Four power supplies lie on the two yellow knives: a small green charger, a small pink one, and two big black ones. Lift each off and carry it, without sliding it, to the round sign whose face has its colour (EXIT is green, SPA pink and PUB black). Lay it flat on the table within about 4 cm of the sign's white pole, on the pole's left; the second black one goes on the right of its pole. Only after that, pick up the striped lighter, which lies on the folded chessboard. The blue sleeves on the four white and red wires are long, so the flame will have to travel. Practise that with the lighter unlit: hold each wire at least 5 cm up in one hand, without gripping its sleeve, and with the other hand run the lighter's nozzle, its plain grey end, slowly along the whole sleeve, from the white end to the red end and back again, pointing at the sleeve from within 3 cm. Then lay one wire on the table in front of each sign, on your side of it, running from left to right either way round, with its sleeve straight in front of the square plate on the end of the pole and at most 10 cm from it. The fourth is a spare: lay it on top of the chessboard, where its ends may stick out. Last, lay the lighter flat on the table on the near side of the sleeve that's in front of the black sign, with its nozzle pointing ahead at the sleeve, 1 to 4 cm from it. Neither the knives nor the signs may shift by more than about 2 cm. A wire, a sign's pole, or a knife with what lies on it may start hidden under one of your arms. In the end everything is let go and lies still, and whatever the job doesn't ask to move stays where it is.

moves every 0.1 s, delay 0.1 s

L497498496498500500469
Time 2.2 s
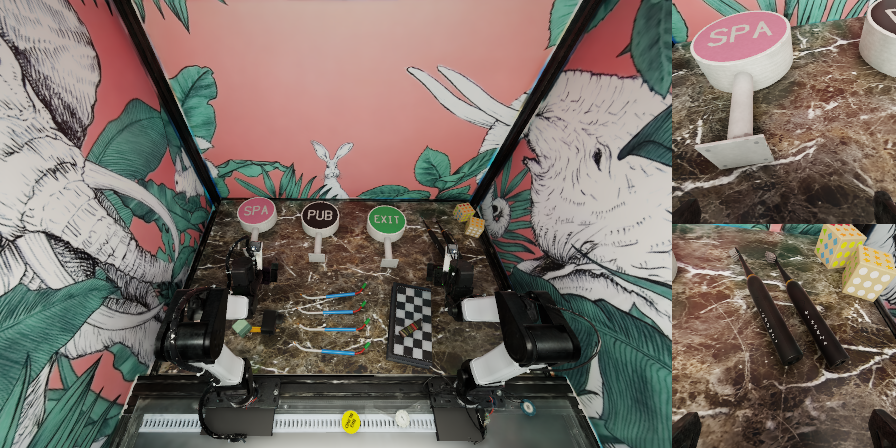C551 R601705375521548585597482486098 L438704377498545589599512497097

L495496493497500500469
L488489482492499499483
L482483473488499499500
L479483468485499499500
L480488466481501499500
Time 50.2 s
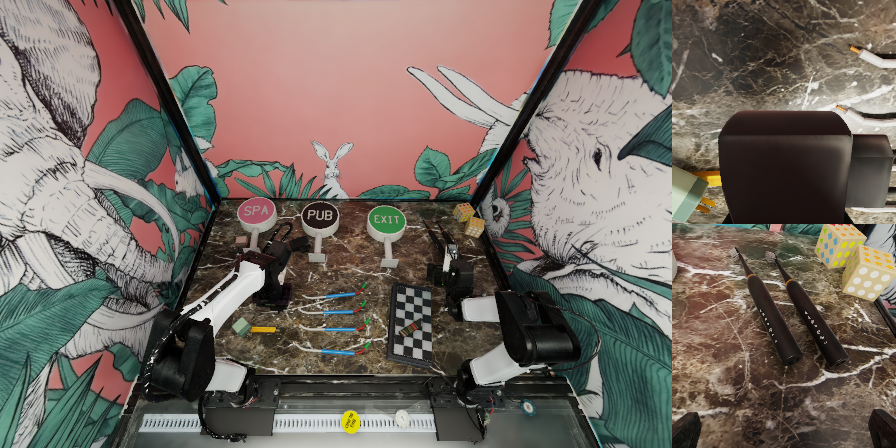C551 R601705375521548585597482486098 L460701335500600503600500493043

L528487543509497499490
L529488544509497499490
L529488545509497499490
L528488545509497499490
L528488545509497499490
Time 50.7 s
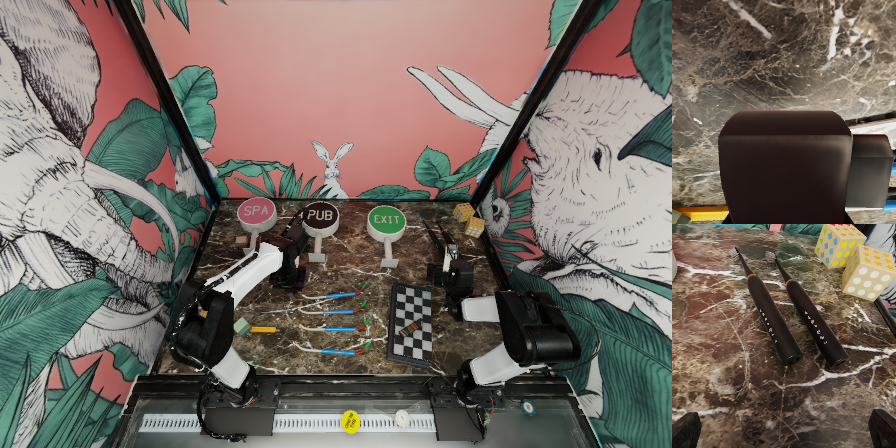C551 R601705375521548585597482486098 L470699349500600508600500493043

L528488545509497498490
L529489545509497498490
L529490544508497499490
L529491544508497499490
L529492543508498499490
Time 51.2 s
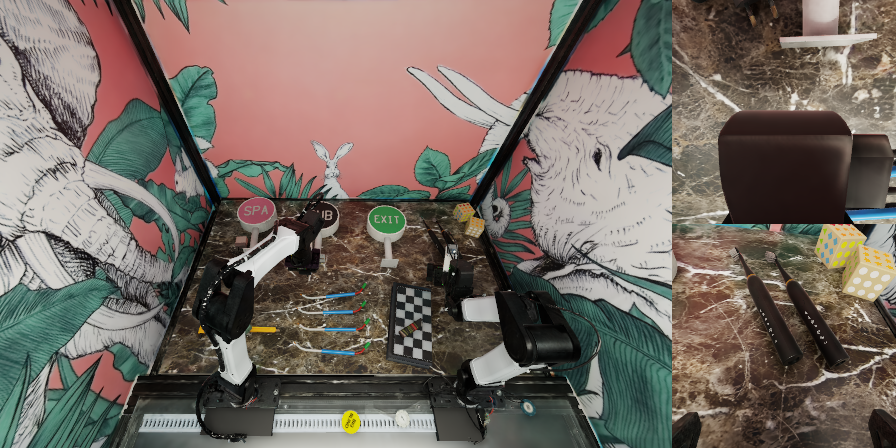C551 R601705375521548585597482486098 L482697367501599516600500495043

L528493542508498499490
L528493542508498499490
L528493542508497499490
L527493540507497500490
L524494535506497500490
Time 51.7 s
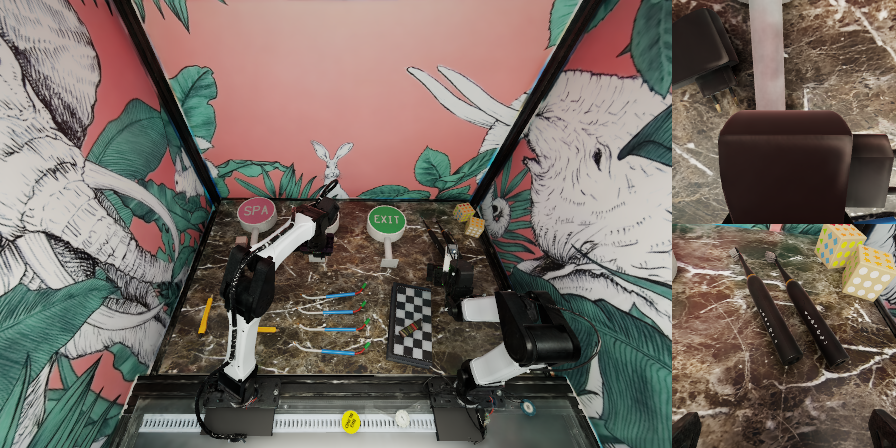C551 R601705375521548585597482486098 L491697381501597523600500495043

L520494530506498500490
L515495523505498500490
L512495519504498500490
L511495517504498500490
L510495515503498500490
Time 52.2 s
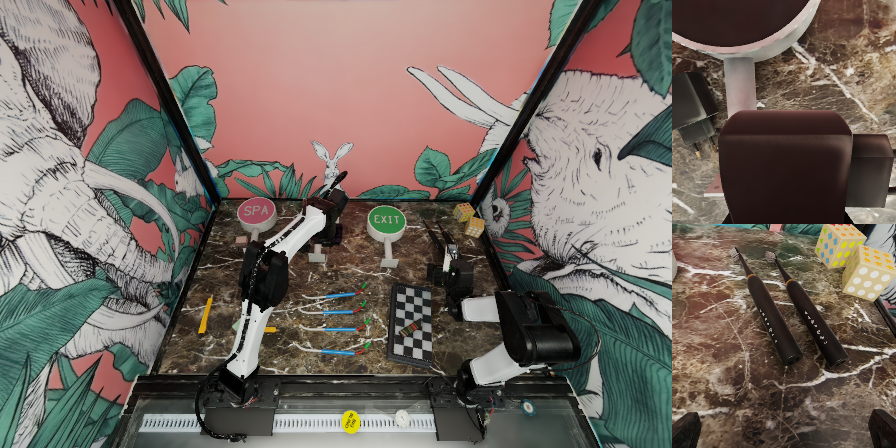C551 R601705375521548585597482486098 L497696391501596528600500496043

L510495513503498500490
L509496512503499500490
L508496511503499500490
L508496511503499500490
L507496510503499500490
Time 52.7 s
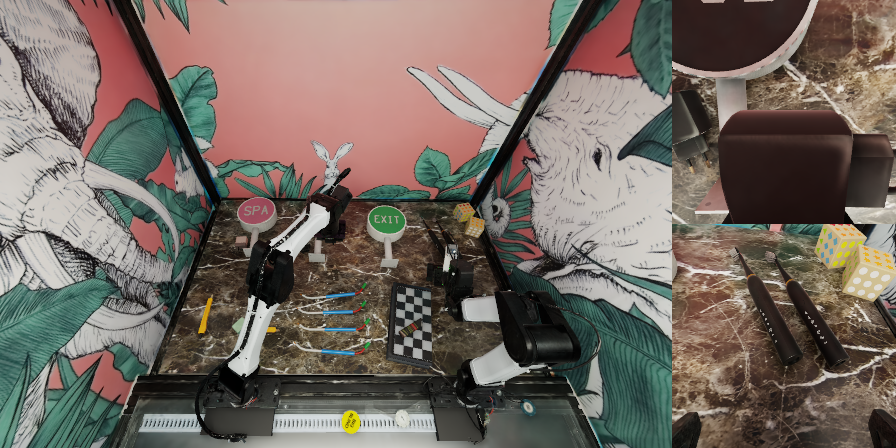C551 R601705375521548585597482486098 L500696395501596529600500496043

L507496509503499500490
L505497506503499500490
L505497506503499500490
L504497505503498500490
L504497505503498500490
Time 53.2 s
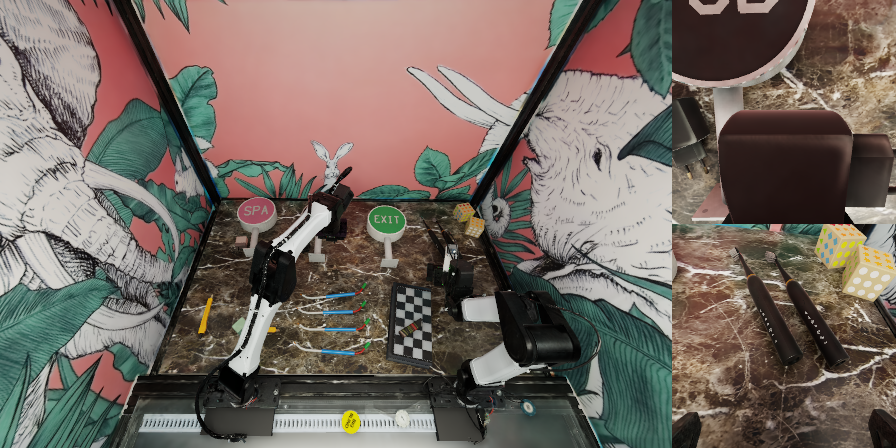C551 R601705375521548585597482486098 L500696396501596529600501496043

L504497505
L504497505
L504497505
L503497504
L501498502
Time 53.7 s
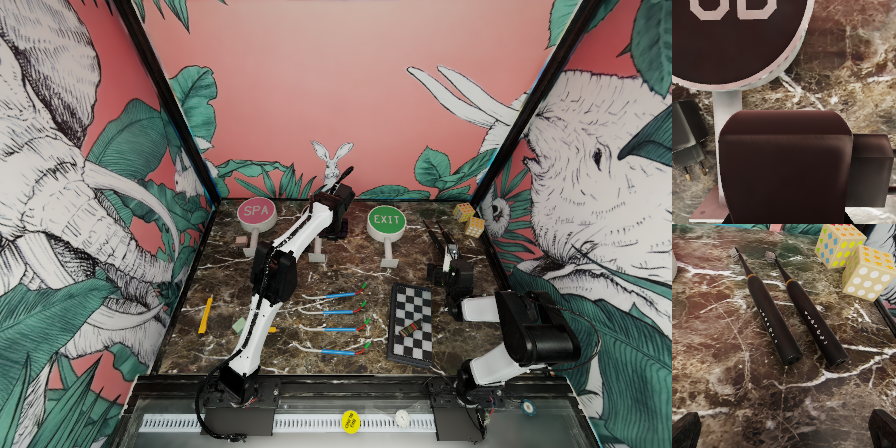C551 R601705375521548585597482486098 L501695397500595531600501497043

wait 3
L501503500499501499490
L501507500498500499490
L501522500495500500490
L502537499492500500490
L502537499491500499490
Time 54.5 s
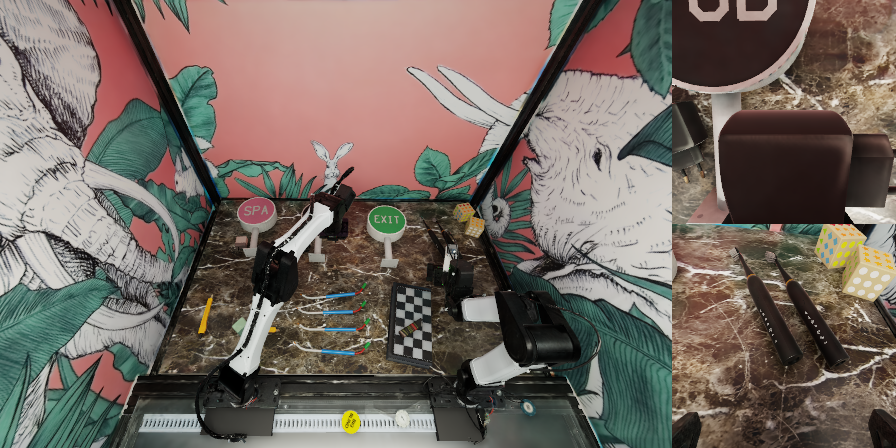C551 R601705375521548585597482486098 L501700397498596529600502498043

L503539497490500498490
L503538498490500497490
L502529499492500497490
L501525500494500497490
L500520499496500497490
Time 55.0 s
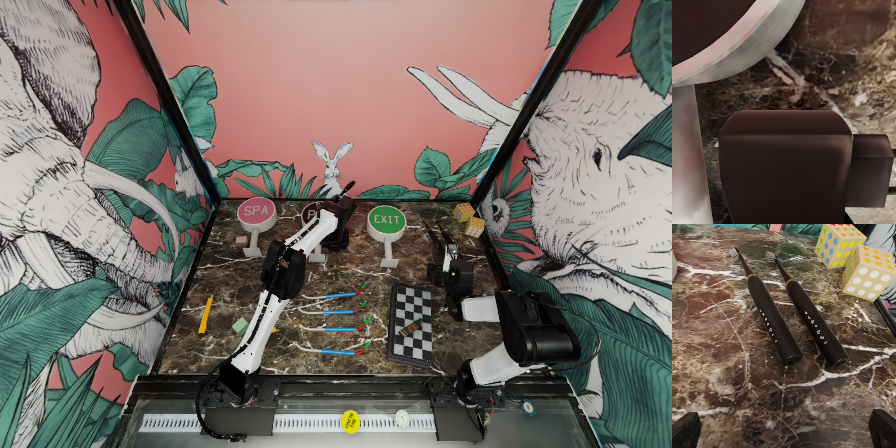C551 R601705375521548585597482486098 L502715396497598518600503497043

L501513500498500497490
L500511499498500497490
L498510497497500498490
L498508496497500498490
L498507496497500499490
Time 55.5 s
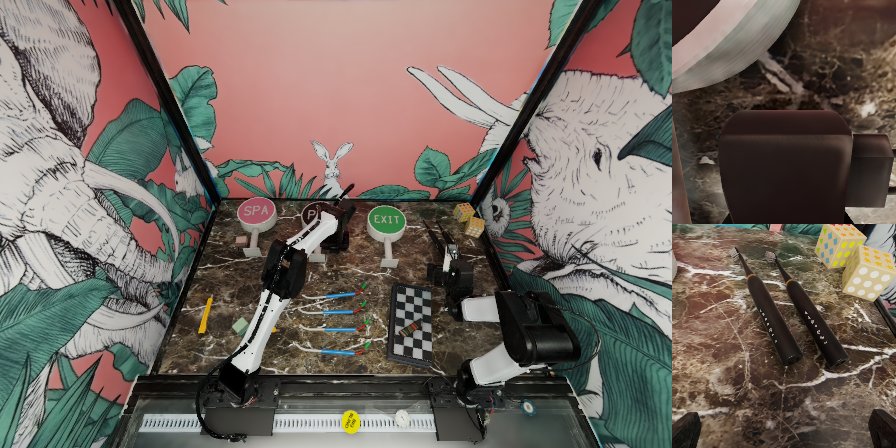C551 R601705375521548585597482486098 L503717397499598519600502497043

L497506496496500499490
L497505496496500499490
L497505496497500499490
L498505497497500499514
L499504496498500500514
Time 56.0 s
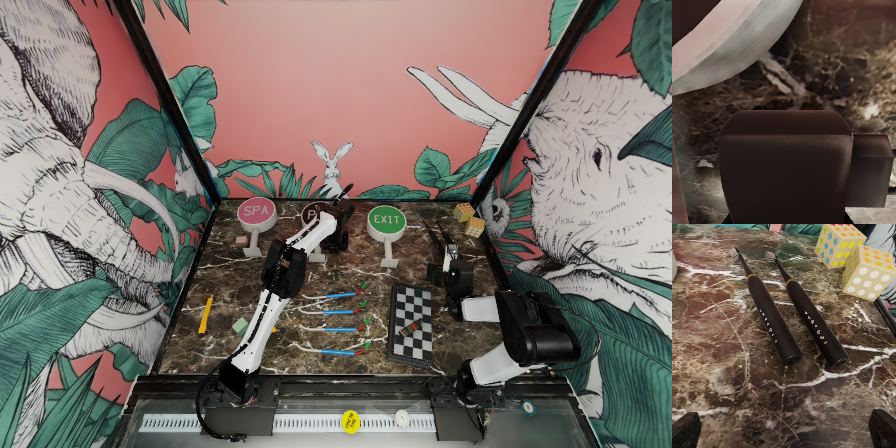C551 R601705375521548585597482486098 L502718397500598517600500498043

L500501498499501500513
L500501498
hold
hold
L500496500
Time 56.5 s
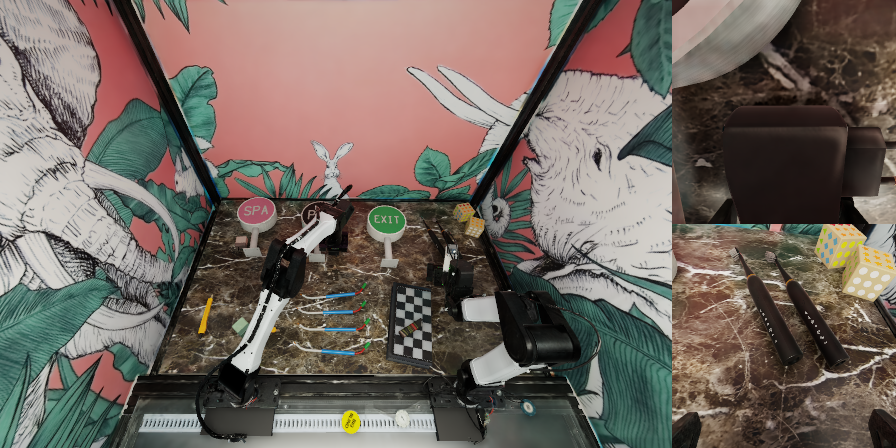C551 R601705375521548585597482486098 L502719396500599516600500498055

L501492500
L501469502503500500500
L502447503506500500500
L502435505510500499500
L499433503512500500500
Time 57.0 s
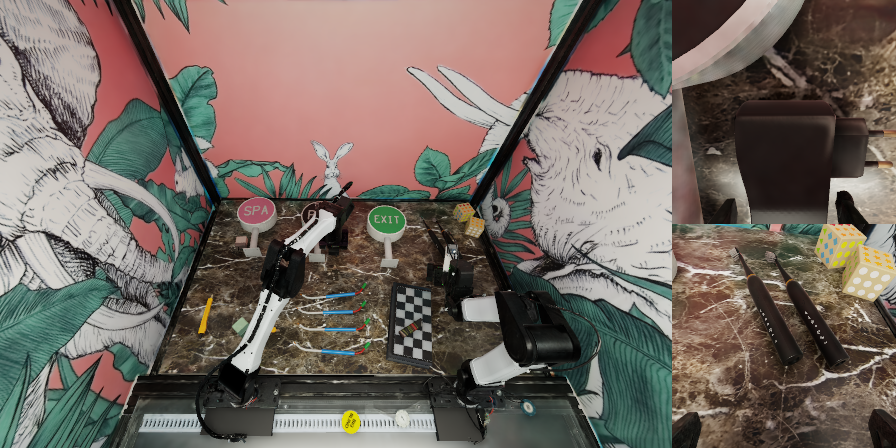C551 R601705375521548585597482486098 L503711398501598519600499498055

L497447500509500501500
L499458501508500500500
L500469502507500500500
L500476501506500500500
L500476501506500500500
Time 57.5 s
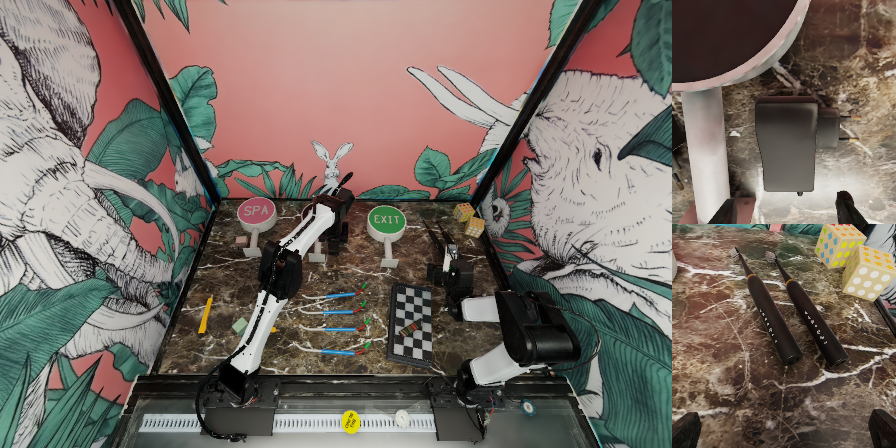C551 R601705375521548585597482486098 L502704397500598522600500498055

L500476501505500500500
L500478502505500500500
L500485502504500500500
L500492502
L501497502
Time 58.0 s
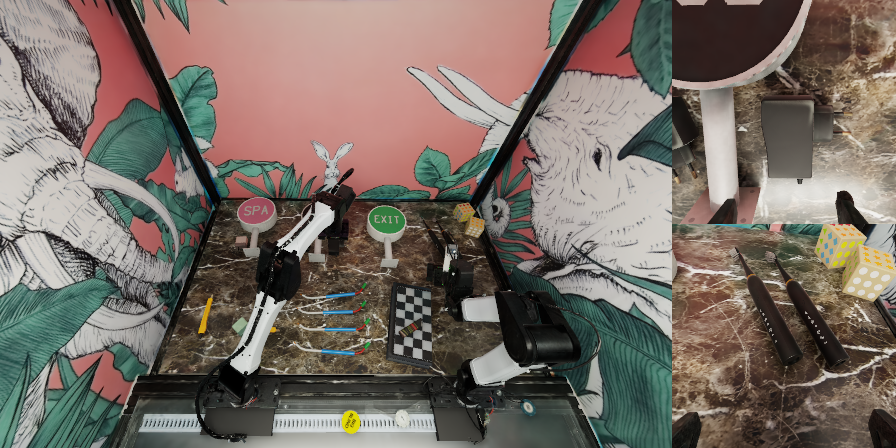C551 R601705375521548585597482486098 L502699397500597526600501498055

hold
L501502501
L501502501
L501502501
L501502501
L501502500
L501503500
L501503500
L500503500
L500503500
L500503500
L500503500
L500503500
L500503500
L500503500
L497503496499498500510
L494503493500497500510
L484503481501494500506
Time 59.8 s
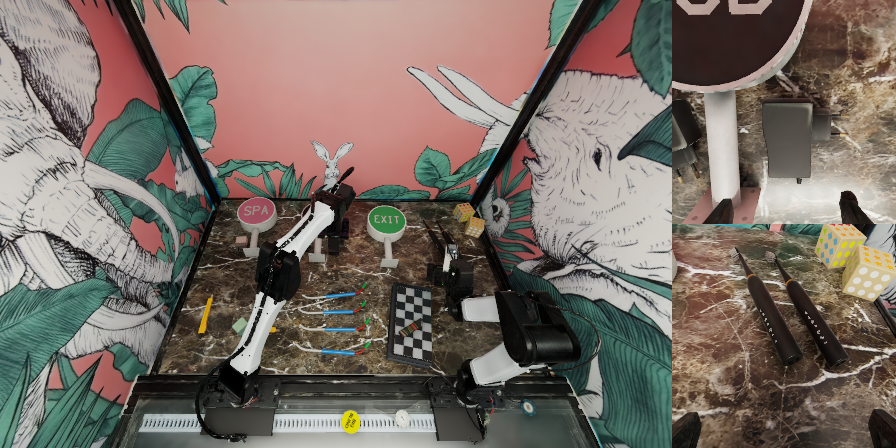C551 R601705375521548585597482486098 L502699397500596527600501498062

L476493473504490499500
L475481476508489497500
L477475482512487496500
L476480483512486496500
L473489479510485498500
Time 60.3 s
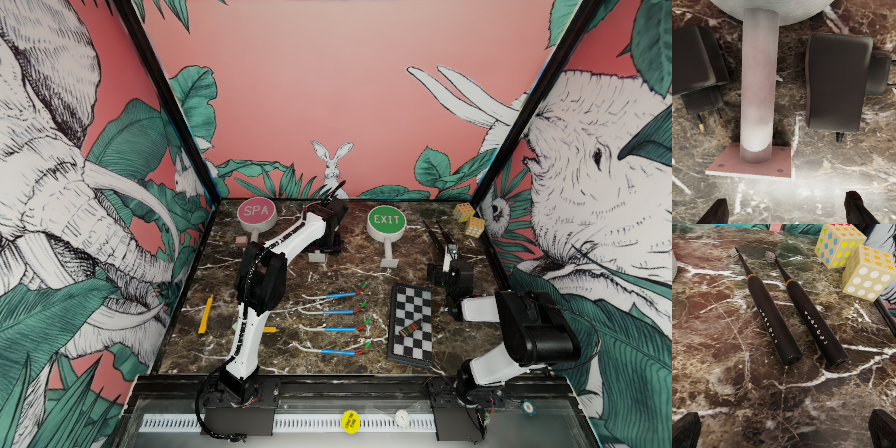C551 R601705375521548585597482486098 L492700382496596526600502508065

L471493476509485499500
L470492476509485499500
L470491477509485499500
L470490476509485500500
L469492474508485500500
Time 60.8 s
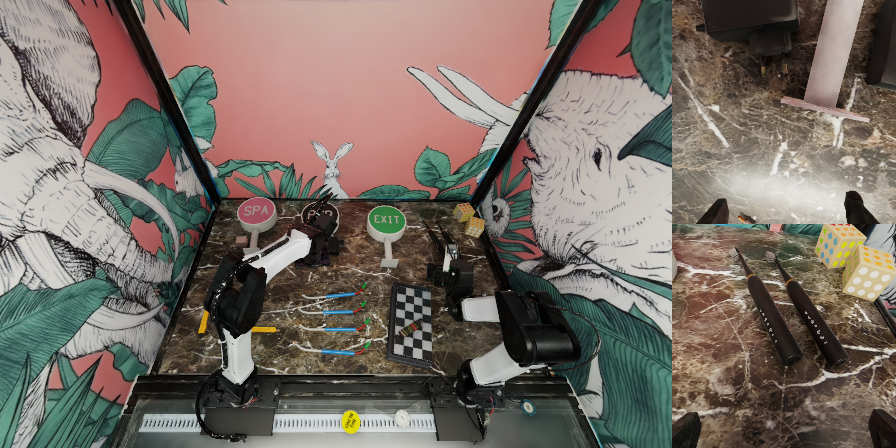C551 R601705375521548585597482486098 L482700369491595531597502523065

L468494473507485501500
L467496472507485501500
L467497472507484501500
L467498471507485501500
L466498471506485502500
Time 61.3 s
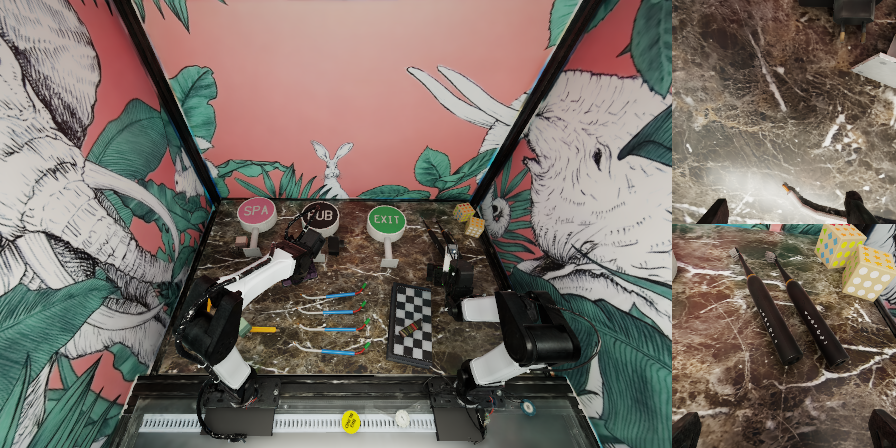C551 R601705375521548585597482486098 L471700356484592535593502538065

L466498470506484502500
L466499470506484503500
L464500468505484503500
L463501467505484504500
L463502466504485504500
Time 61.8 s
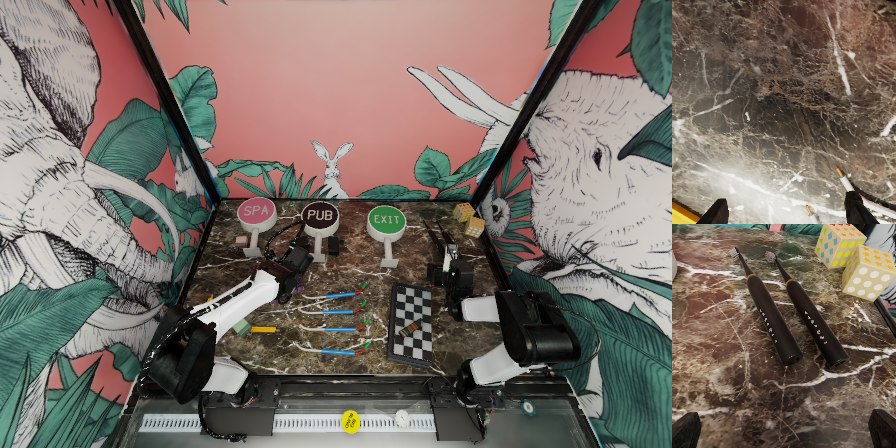C551 R601705375521548585597482486098 L460700344478590538585499552065

L462502464503485505500
L461503463503485505500
L461503463502485505500
L462503463502485506500
L464503466501486506500
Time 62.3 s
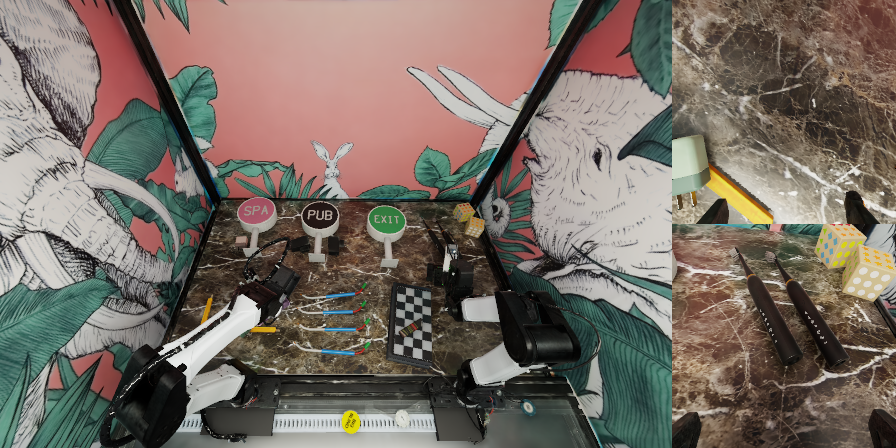C551 R601705375521548585597482486098 L450700333472587539578497563065

L467504469500487506500
L471504473499489506500
L474504477499490506500
L480503483498493505500
L481503484498494505500
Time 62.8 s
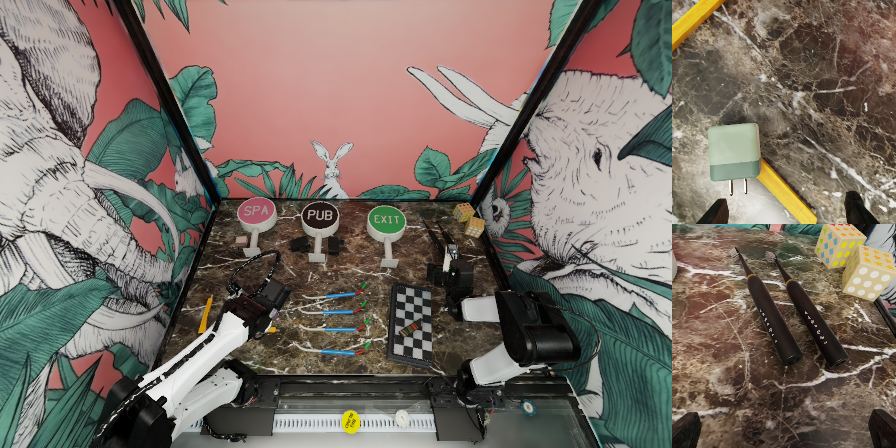C551 R601705375521548585597482486098 L443701324465586538570497572065

L482502485499494505500
L483503484499494505500
L483503485498494505500
L483503485498495505500
L484503486498496505500
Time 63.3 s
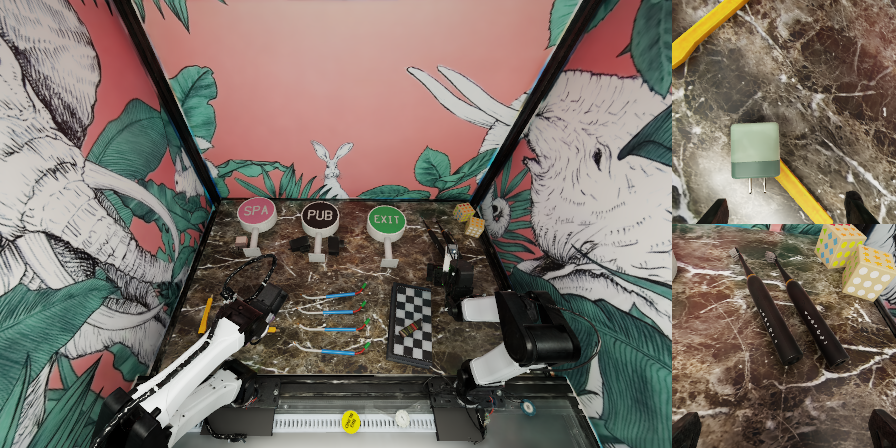C551 R601705375521548585597482486098 L440701321464585537567496574065

L485503487498496505500
L486503488498496505500
L487503490498496505500
L488502491498497505500
L489502492498497504500
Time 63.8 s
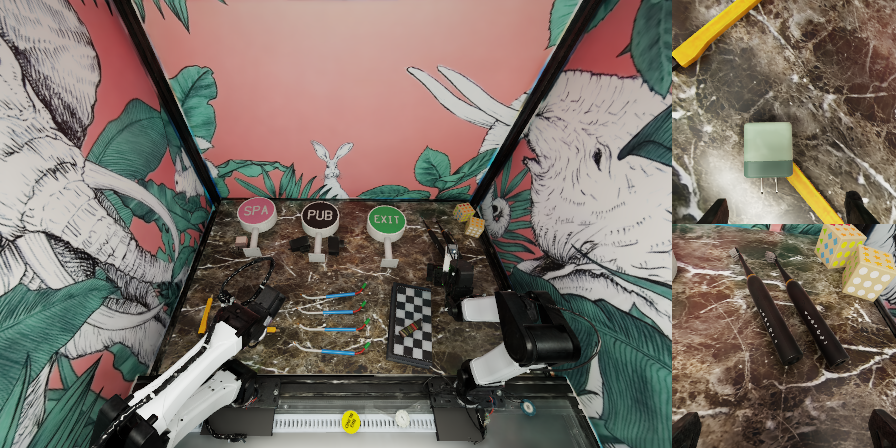C551 R601705375521548585597482486098 L439701320462585537566497575065

L490502492498497504500
L490502492498497504500
L490502492498498504500
L492502493498498504500
L494501496499499503500
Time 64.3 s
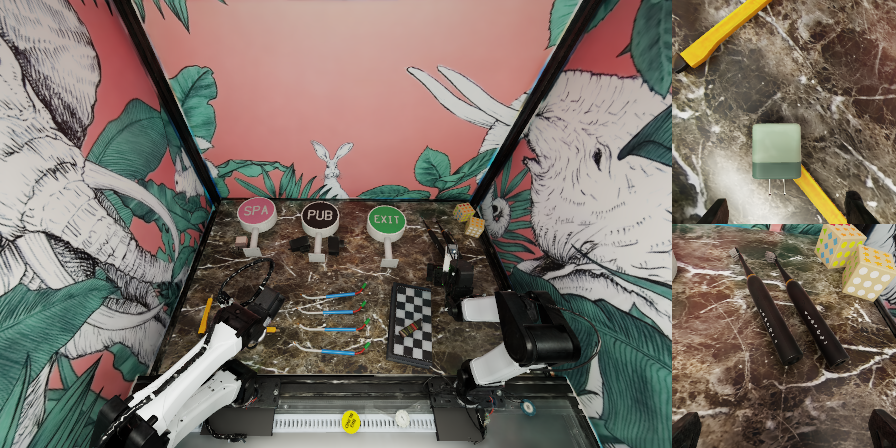C551 R601705375521548585597482486098 L437701318460585535565499576065

L497500498
hold
hold
hold
hold
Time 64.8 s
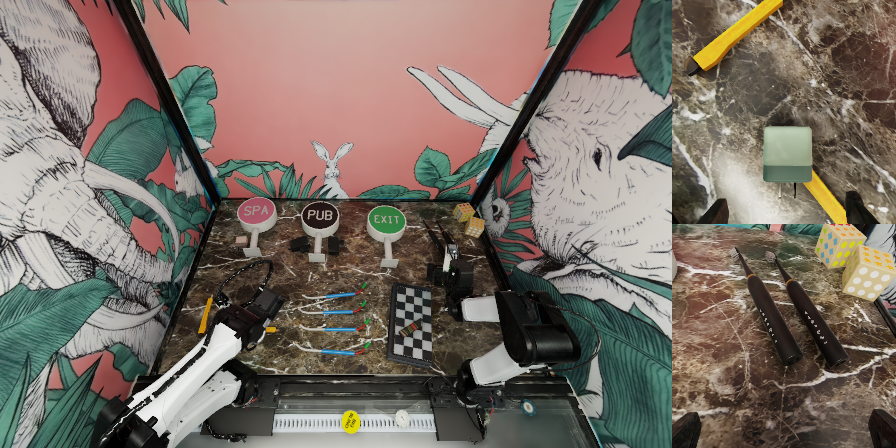C551 R601705375521548585597482486098 L436702317458584534564501577065

L499503502
L497505504
L490516511
L486524518
L491520518501504498500
L501518519503507497500
L507519520504509496500
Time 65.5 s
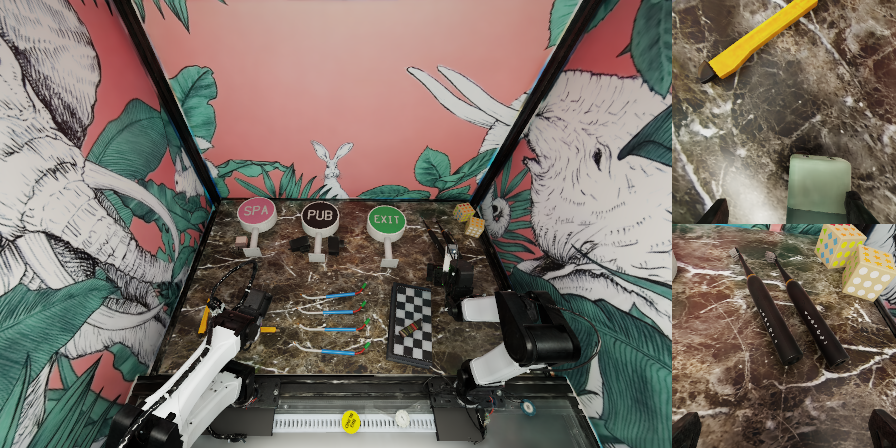C551 R601705375521548585597482486098 L429709318454583530559504580065

L507523515503507496500
L507522513502505496500
L508519508500505496500
L508514507500504496500
L508506510503503496500
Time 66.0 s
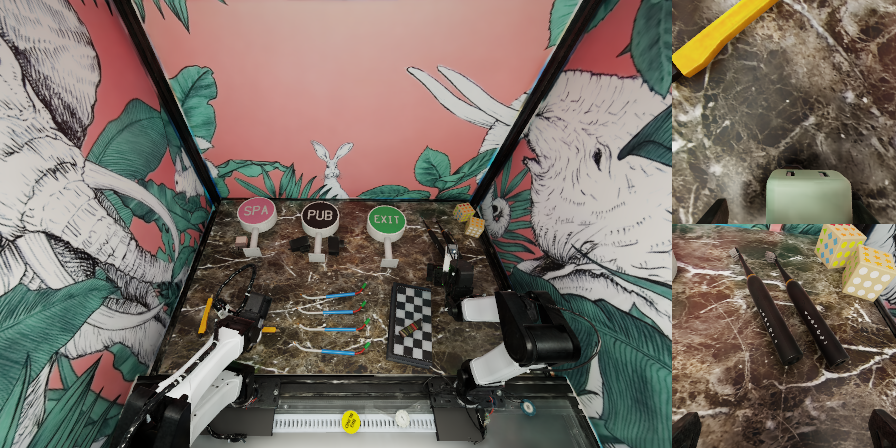C551 R601705375521548585597482486098 L429717319455584530563505578065

L508502510504503496500
L507501508503503496500
L506501507501503497500
L506501506501503497460
L506501506501502497460
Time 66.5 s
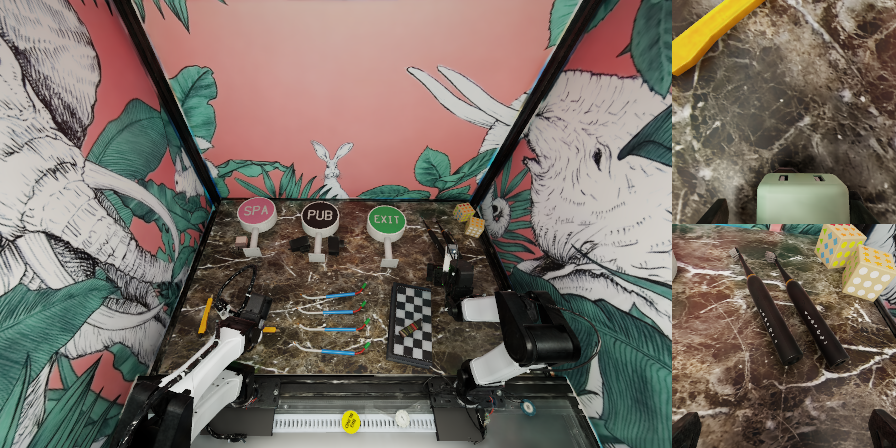C551 R601705375521548585597482486098 L429718321456584533563503577047

L505500505501502497460
L505500504501501497460
L504500504501501497460
L504500503500501498460
L504495503
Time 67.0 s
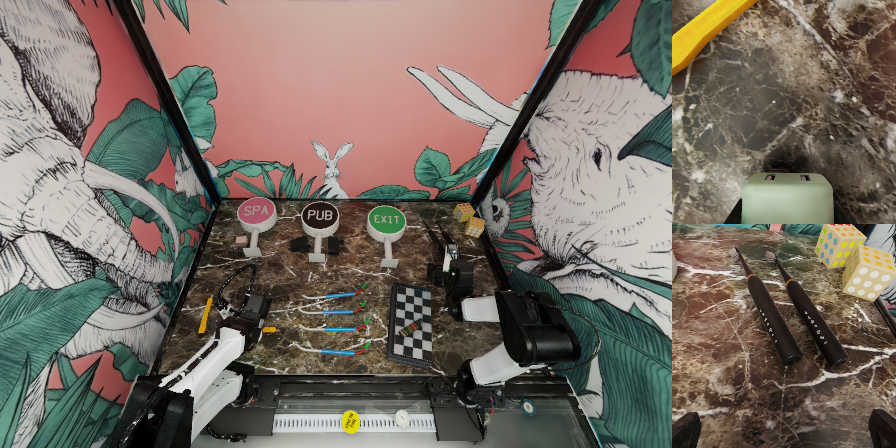C551 R601705375521548585597482486098 L430718321457584534564502577041

L504490503
L509470506501502498490
L511452508500504499490
L520454514501507501490
L526469515499510502490
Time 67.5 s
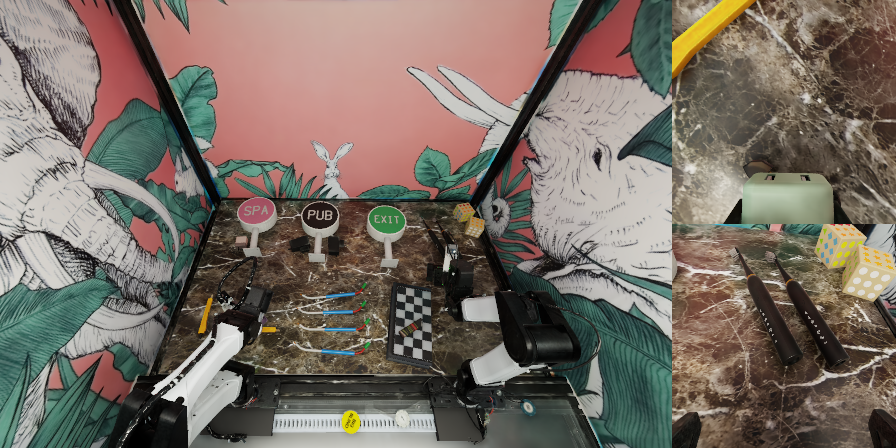C551 R601705375521548585597482486098 L435706327463584540568496573041

L527487511496510504490
L526492513497509504490
L528489519500509503490
L531485524503510501490
L533485527504511501490
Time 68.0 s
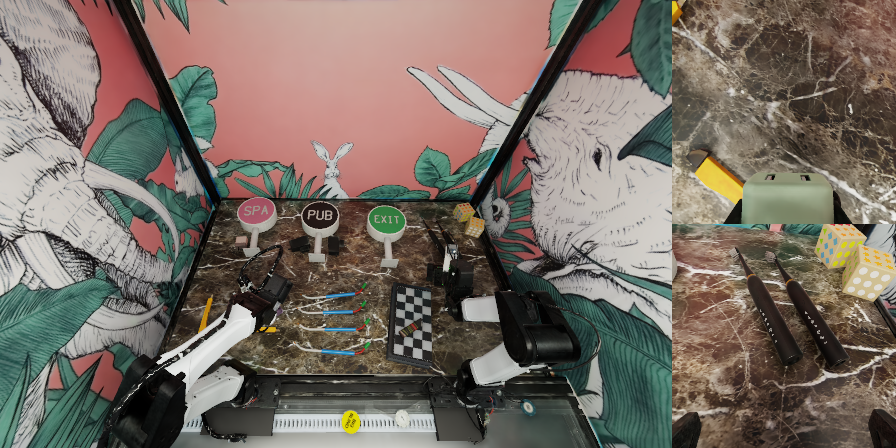C551 R601705375521548585597482486098 L448705333469586540581502559041

L535485528504512501490
L535485529504513501490
L536485529503513501490
L537485529503514501490
L537486528503514501490
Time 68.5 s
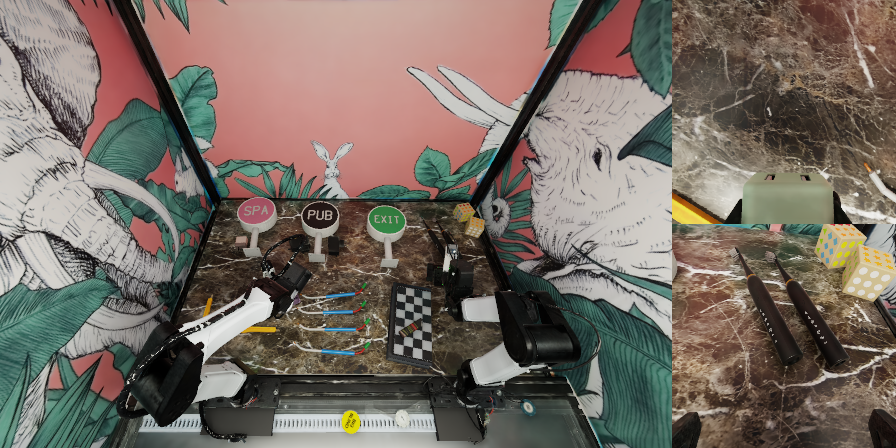C551 R601705375521548585597482486098 L462702343476586545590501544041

L538486528503515501490
L538487528503515501490
L538487528503515501490
L539486528503515501490
L540486529503515501490
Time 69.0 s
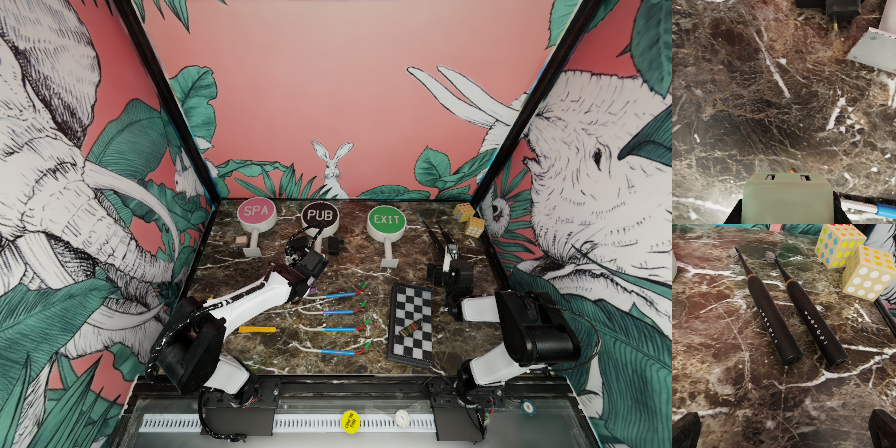C551 R601705375521548585597482486098 L474699352485586549596501528041

L540486528503515500490
L540488528502515500490
L540489527502516501490
L540490527502516501490
L541492526503516501490
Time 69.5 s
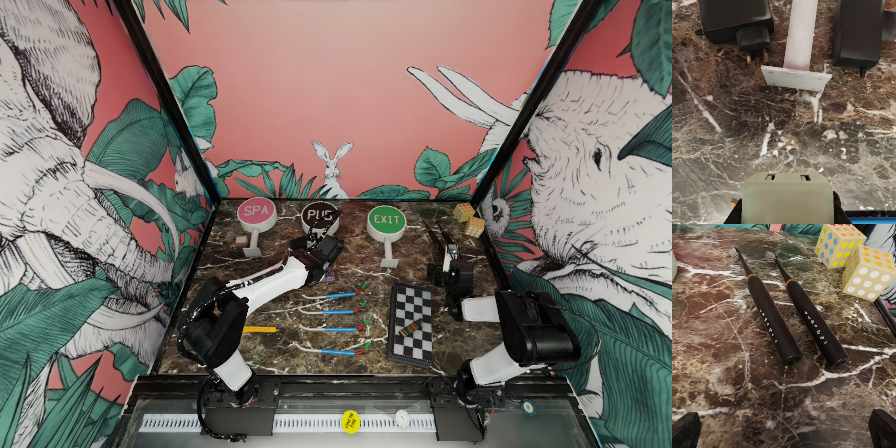C551 R601705375521548585597482486098 L490697364496586551600500507041

L542492526503516500490
L542493526502516500490
L542493527502516500490
L543493527503517500490
L542494525502516500490
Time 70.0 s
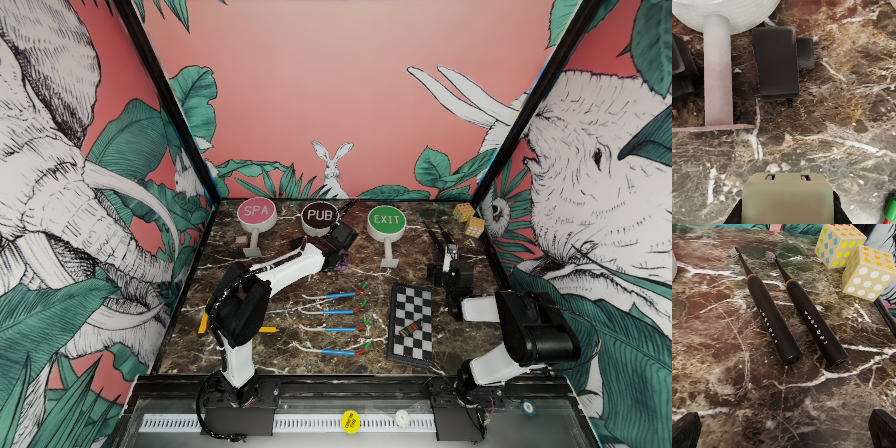C551 R601705375521548585597482486098 L505696375507586551599499488041

L542494525502517501490
L543494525502517501490
L540496522501516501490
L540497521501516502490
L538499519500516502490
